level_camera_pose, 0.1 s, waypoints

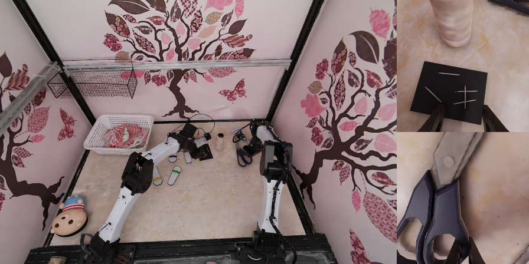R 292 875 590, -2 100 4, 83 0 56, 12. L 17 852 598, 55 80 23, 41 -1 -91, 50. Camera 894, 0 75 66, 100 0 0
R573719397498600504583500556012 L504713400555580523541499409050

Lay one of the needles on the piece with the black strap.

R573719397498600503583500556026 L504713400555580524541499409014
